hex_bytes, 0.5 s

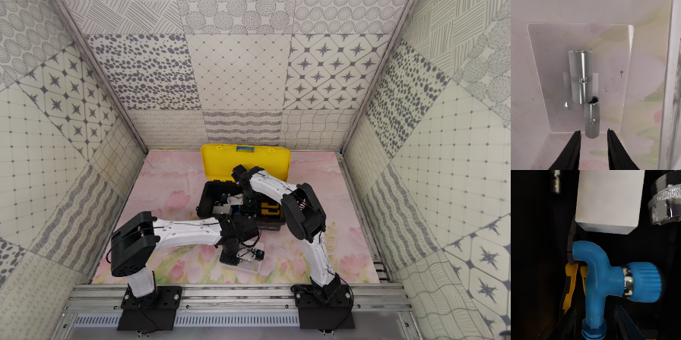R -38 824 440, -14 99 -7, 7 8 99, 38. L -81 836 251, 4 100 -3, -20 -2 -98, 27. Camera 882, 0 77 64, 100 0 0

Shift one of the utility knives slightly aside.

6F98326FD7C57A17E596A77B8004C88398C767DB7B
